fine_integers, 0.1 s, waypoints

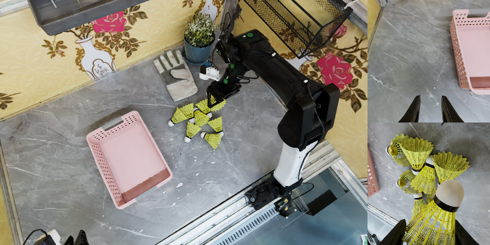R 365 -259 129, -11 38 -92, 17 -90 -39, 60. L 185 303 173, 74 -1 -67, 0 -100 0, 29. Camera 155 -3 754, 29 -17 -94, -48 -88 1
36464,-25859,12940,-27278,-2630,1019,5974,18474,30259,17326,28661,-29,12749,2936

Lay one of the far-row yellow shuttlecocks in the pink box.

37099,-22006,13584,-27272,-2545,1093,5588,18499,30304,17277,28713,-7,12779,2970
